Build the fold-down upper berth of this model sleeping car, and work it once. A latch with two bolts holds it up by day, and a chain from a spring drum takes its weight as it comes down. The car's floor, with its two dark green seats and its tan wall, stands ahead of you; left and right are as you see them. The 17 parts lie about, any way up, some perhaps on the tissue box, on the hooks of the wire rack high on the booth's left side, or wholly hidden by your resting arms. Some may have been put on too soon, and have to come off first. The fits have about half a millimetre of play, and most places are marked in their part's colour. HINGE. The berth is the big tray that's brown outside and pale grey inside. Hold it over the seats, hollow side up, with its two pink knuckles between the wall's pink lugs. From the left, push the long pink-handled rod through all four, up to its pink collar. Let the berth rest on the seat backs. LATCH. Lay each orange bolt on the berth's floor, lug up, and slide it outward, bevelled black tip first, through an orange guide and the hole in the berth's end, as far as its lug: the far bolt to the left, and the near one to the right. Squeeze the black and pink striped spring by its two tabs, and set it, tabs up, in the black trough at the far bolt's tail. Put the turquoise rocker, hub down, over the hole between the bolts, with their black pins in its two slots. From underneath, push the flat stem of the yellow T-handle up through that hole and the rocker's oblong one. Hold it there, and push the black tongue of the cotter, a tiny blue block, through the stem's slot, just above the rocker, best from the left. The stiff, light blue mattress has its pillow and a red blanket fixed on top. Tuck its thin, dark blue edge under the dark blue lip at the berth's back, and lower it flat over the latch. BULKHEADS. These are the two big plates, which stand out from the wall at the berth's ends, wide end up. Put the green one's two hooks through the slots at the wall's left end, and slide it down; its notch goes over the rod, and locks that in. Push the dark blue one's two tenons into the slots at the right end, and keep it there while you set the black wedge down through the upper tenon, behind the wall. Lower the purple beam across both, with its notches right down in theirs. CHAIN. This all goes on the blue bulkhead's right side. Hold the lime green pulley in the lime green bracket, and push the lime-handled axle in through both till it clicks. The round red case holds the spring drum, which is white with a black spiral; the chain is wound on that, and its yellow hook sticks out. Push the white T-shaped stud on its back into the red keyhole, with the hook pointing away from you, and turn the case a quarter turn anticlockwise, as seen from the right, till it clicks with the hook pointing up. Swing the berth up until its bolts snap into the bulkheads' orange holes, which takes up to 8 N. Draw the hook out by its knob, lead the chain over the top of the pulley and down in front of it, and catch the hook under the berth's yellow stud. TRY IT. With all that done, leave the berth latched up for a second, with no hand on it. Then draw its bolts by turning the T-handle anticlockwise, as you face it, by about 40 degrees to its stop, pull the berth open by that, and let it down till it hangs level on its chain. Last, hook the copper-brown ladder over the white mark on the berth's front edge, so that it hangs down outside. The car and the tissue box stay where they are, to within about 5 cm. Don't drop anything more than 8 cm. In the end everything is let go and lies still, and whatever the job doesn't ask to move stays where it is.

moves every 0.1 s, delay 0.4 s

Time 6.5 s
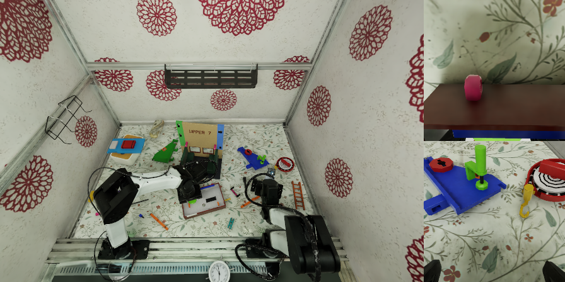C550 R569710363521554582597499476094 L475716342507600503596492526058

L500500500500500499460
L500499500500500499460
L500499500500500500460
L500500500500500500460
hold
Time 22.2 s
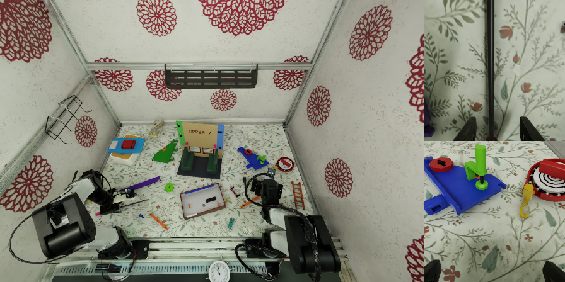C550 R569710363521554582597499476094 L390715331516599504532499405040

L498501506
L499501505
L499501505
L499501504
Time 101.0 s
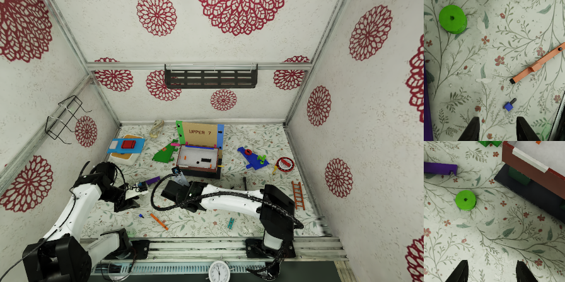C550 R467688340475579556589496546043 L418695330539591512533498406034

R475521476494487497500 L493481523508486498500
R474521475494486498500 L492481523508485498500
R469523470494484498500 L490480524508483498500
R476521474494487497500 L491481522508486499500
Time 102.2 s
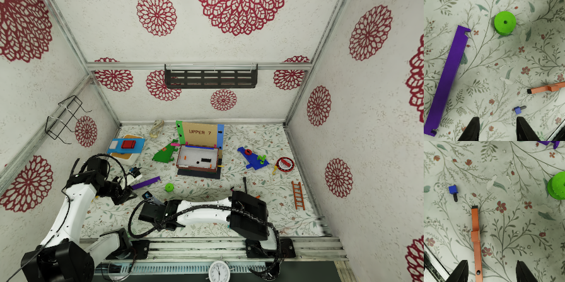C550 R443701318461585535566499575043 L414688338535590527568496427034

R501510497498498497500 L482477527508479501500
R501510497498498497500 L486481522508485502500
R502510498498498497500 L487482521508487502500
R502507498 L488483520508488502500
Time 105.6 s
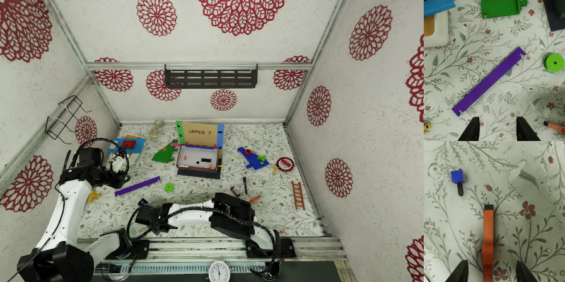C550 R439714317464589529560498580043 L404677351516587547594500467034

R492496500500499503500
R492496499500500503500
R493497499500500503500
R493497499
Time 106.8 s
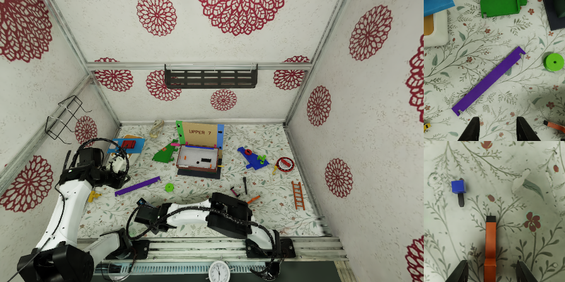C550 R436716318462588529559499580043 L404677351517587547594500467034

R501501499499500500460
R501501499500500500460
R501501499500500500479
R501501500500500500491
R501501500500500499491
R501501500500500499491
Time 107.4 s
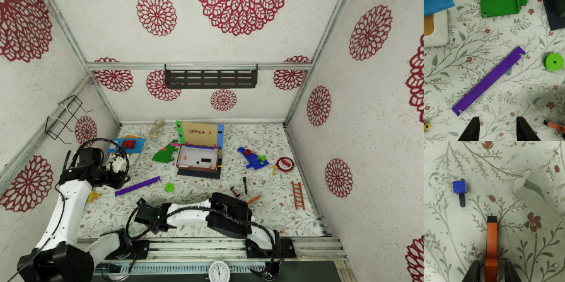C550 R436716318462588529559499581015 L404677351517587547594500467034

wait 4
R501489500
R502478500
R501467500
R500458500
R500463500
R501469500
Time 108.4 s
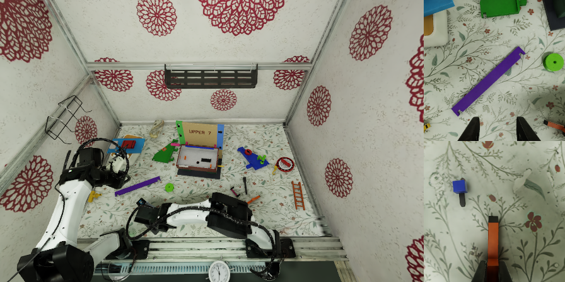C550 R436716318463588529559499581009 L405677351517587547594500466034

R501475500500500503491
R500477500500500504491
R498477500501500504491
R497477500501500505491
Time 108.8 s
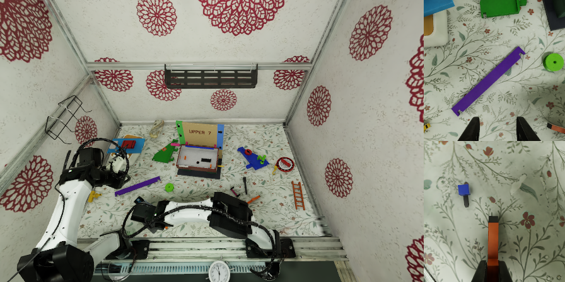C550 R436711318465589528559498581009 L405677351517587547594500466034

R497479501501500505491
R497485501500500504491
R498493500
hold
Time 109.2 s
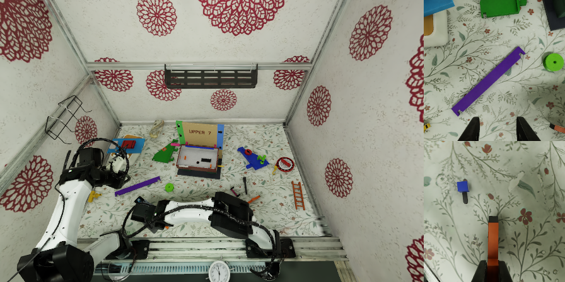C550 R437710318466590528559497581009 L405677351517587547594500466034

R500503501
R500503501
R500503501
R500503501
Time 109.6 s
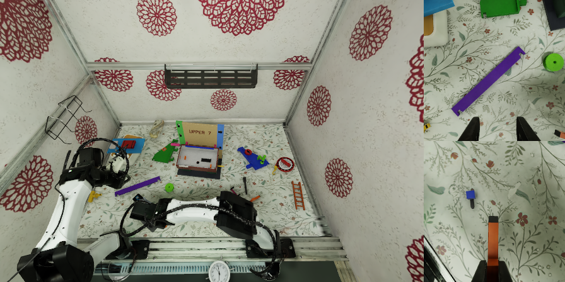C550 R436704318462588529559499581009 L405677351517587547594500466034

R500503501
R500503501
R500503501
R500503501
R500503501
R500503501
R500503500
R500503500
R500502500
R500502500
R500502500
R510488515502496499492
R520474530503493499492
R530462543504490498492
R537452547504487498492
R535453538504485499492
R532463528504484498492
R528472521503484497492
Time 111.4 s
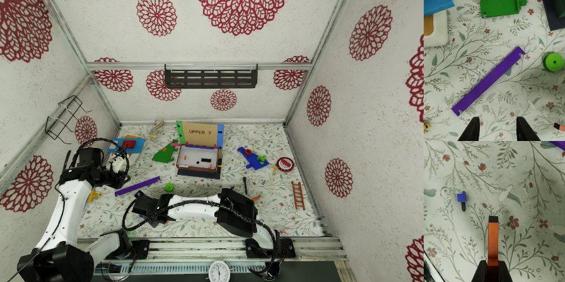C550 R438703324462588528558499582009 L405677351517587547594500466034

R520483509502487496492
R520483511502487497492
R521477516503487498492
R524470524503487500492
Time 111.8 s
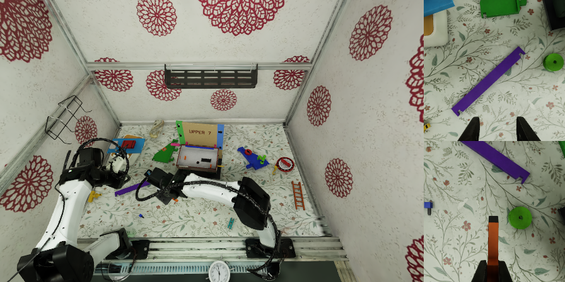C550 R448690341460587529552495585009 L405677351517587547594500466034

R518470518503490501492
R517470517504489502492
R518472516503487501492
R522472521503486500492
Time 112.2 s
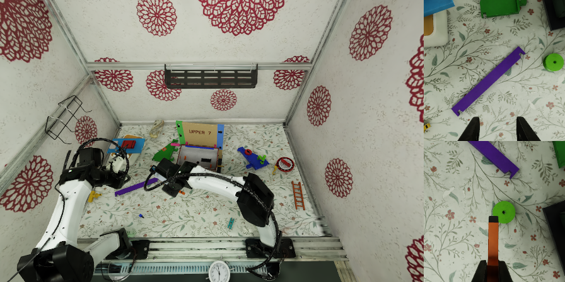C550 R454689347462589526544493590009 L405677351517587547594500466034

R518475516503489501492
R519478516503488500492
R519482515502486499492
R520480518502486499492
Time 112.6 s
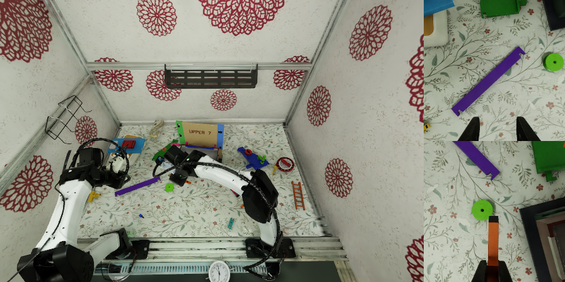C550 R460684357460588525538491592009 L405677351517587547594500466034

R523483526503486499492
R525493526502486497492
R516503513499487497492
R514506509498487497492
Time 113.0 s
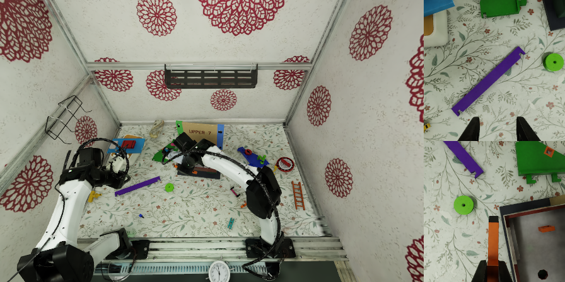C550 R466678366458587526531487594009 L405677351517587547594500466034

R513505509499487498492
R511509511499488499492
R510513510499491499492
R506516504499492499491
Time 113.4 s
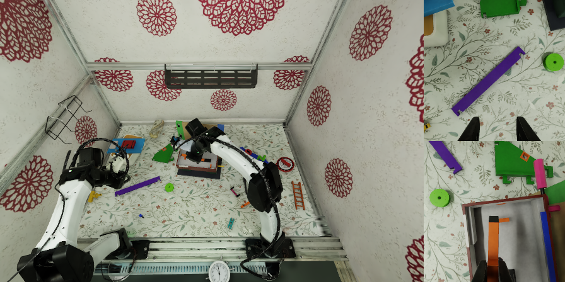C550 R474673377456586526524483595009 L405677351517587547594500466034

R500516499499493499491
R498516497499494500491
R498518496498495500491
R498519496497496500491
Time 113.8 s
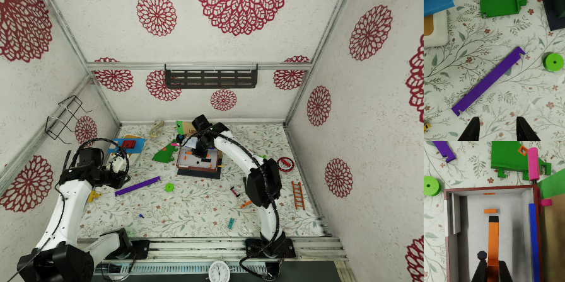C550 R478676383456587524518482597009 L405677351517587547594500466034

R498518497497497501491
R499516497498497501491
R499516497498497501491
R499513496498497501491
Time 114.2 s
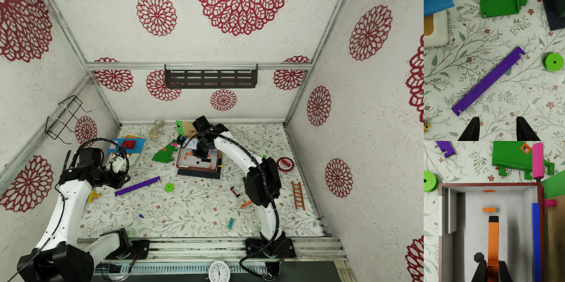C550 R478679384456587523515481597009 L405677351517587547594500466034

R498509496498498501491
R498508495498498500491
R499507495498498500491
R499508494498498500491
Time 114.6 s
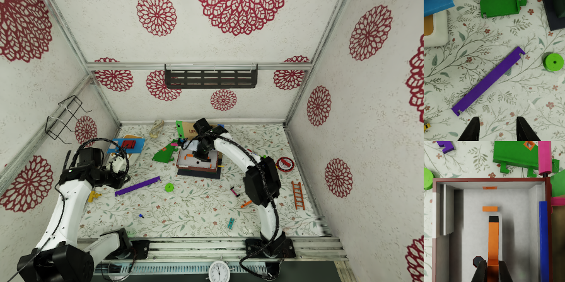C550 R478682384456587523514482597009 L405677351517587547594500466034

R499508494497498500491
R499506494498498500491
R498503496
R499502497
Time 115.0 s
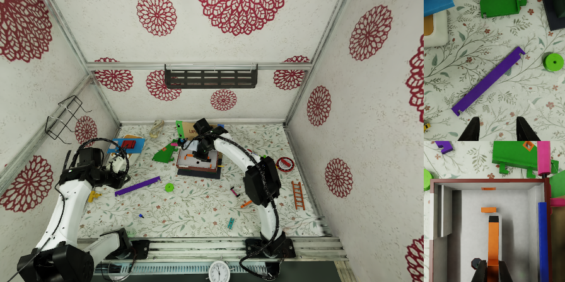C550 R478683385456587523514481597009 L405677351517587547594500466034

R499500498
hold
hold
hold
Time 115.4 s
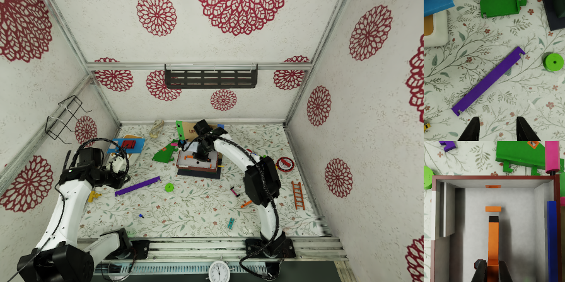C550 R478684384456587521513483598009 L405677351517587547594500466034

R500503500
R501506501501499501491
R501507502
R500506503502499502491
R500502506503499503491
R500502507503500504491
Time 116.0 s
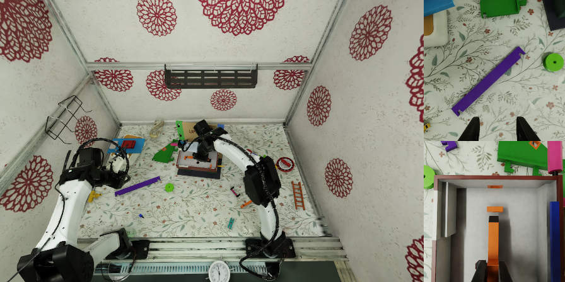C550 R478685383455587520513484598009 L405677351517587547594500466034

R502500506502500503491
R502501506
R502501506
R502501506
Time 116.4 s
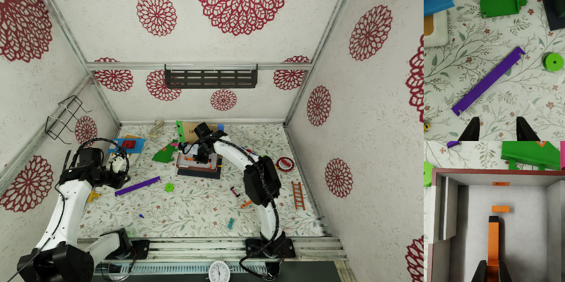C550 R478688383454587520511484598009 L405677351517587547594500466034

R502502506
R502502506
R502502506
R502502506
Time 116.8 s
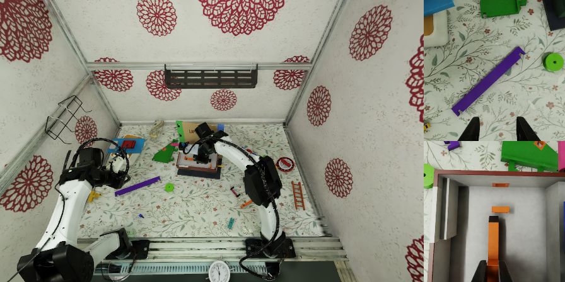C550 R478688383453586520511484598009 L405677351517587547594500466034

R502502506
R502502506
R502502506
R502502506
R502501506
R502501506
R502501506
R502501506
R502502506
R502502506
R502502506
R502502506503501500514
R502501506
R502500506
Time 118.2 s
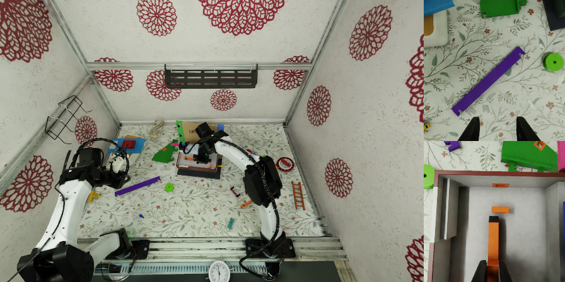C550 R478688383452586519511484598009 L405677351517587547594500466034

R502496504502501500491
R501497501501501499490
R501497500500501499494
R501497499
R501497499
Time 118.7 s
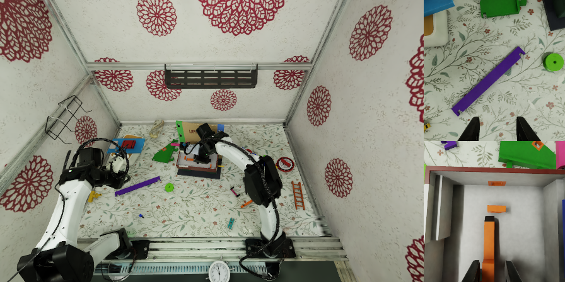C550 R478689384451585521511482598020 L405677351517587547594500466034

R501497499
R501498499
R500498498
R499498498499500500487
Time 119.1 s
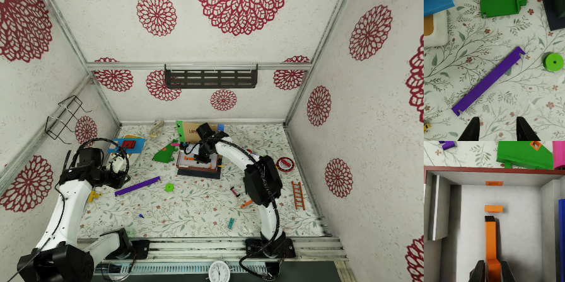C550 R478689385451585522511482598013 L405677351517587547594500466034

R499498499500500500487
R498498500500500501491
R498499500500500501491
R498499500500500501492
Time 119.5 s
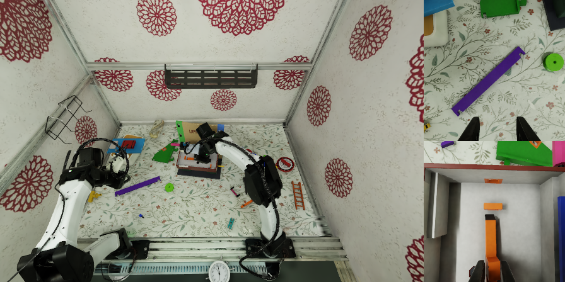C550 R479689385453585522512482598011 L405677351517587547594500466034

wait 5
R498498504
R496497507501499502491
R495497507
R496503504
R497508502
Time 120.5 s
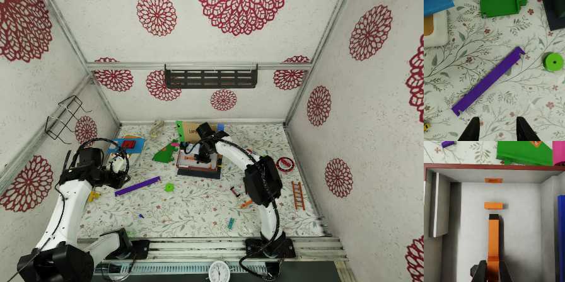C550 R479688385453585521512482598009 L405677351517587547594500466034

R497509501
R497508499
R497509498
R497509497497499499491
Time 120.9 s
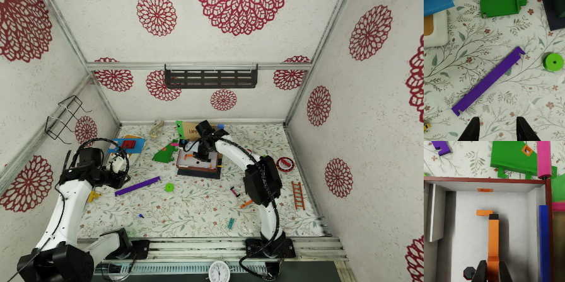C550 R478685386451584524512480597009 L405677351517587547594500466034

R497509497497500499491
R497509498
R497509497
R496509498
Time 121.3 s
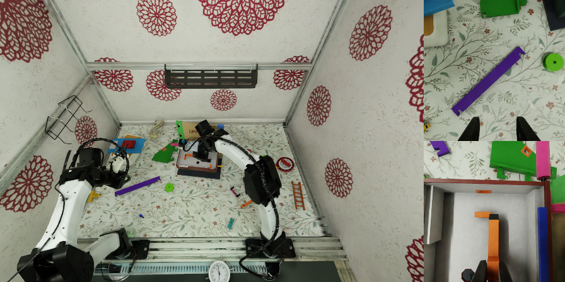C550 R477686387451584524512480597009 L405677351517587547594500466034

R496508499
R496508499
R498509499497499499491
R498510498497499498491
